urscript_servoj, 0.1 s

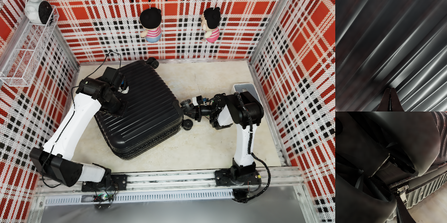R joints 12 121 37 79 -77 -6, 318 -73 101, 3 100 -1, 100 -3 1, 15. L joints -22 79 84 -82 0 -3, 244 204 231, 21 -9 -97, -33 -94 1, 0. Camera -166 17 930, 50 -1 -86, -4 -100 -1
servoj([0.2083, 2.1189, 0.6477, 1.3765, -1.3397, -0.1073]) # right
rq_move(213) # right
servoj([-0.3829, 1.3704, 1.4663, -1.4299, 0.0047, -0.0568]) # left
rq_move(255) # left

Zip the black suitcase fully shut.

servoj([0.1661, 2.1012, 0.5982, 1.4003, -1.3458, -0.0899]) # right
rq_move(210) # right
servoj([-0.3806, 1.3886, 1.4368, -1.4854, 0.0056, -0.0803]) # left
